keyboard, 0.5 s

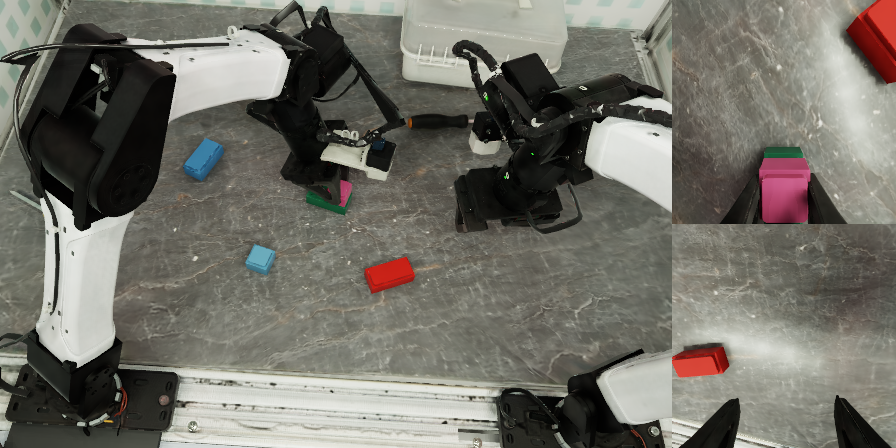R 216 597 354, -10 99 11, 98 8 17, 67. L 20 658 442, 39 91 -16, -34 -2 -94, 30. Camera 700, 3 87 50, 100 -3 0

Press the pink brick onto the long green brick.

L> a1 f1 x30
